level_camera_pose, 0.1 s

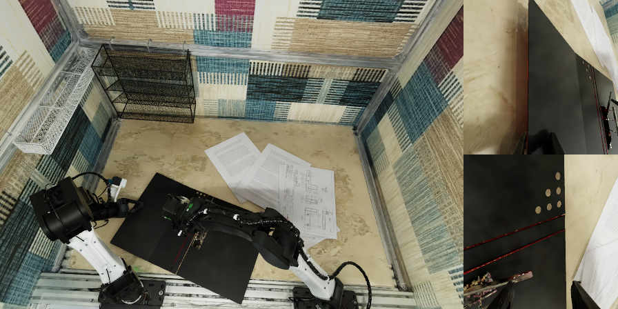R -59 913 382, 19 81 55, 40 -58 71, 50. L -325 943 415, 76 49 42, 62 -73 -28, 18. Camera 967, 2 82 57, 100 -3 0
R485728345519581555540442571050 L419736354576549542562427472018

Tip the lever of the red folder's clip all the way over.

R485730347517582555541444572050 L419736354576549542562427472014
